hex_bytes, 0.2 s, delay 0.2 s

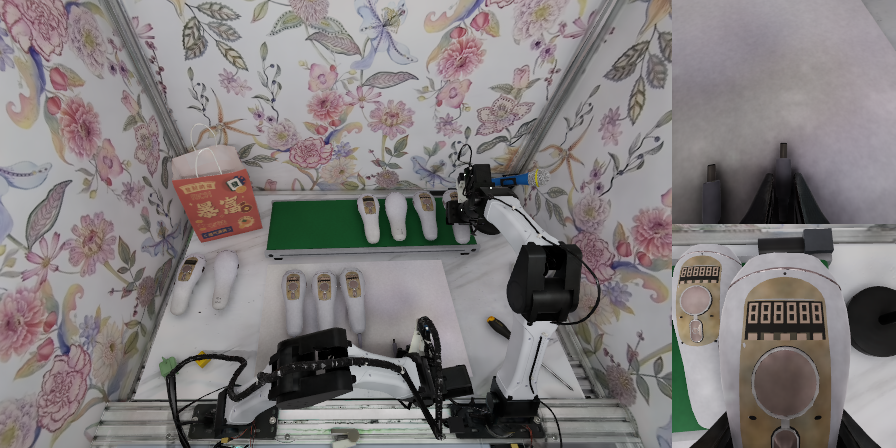R 368 747 656, 6 85 52, 100 -4 -4, 59. L 197 860 296, 14 69 71, 98 2 -21, 15. Camera 875, -1 76 64, 100 1 0

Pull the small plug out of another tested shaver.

8738499037FD80C7F0A397FD7FF804800800800B47
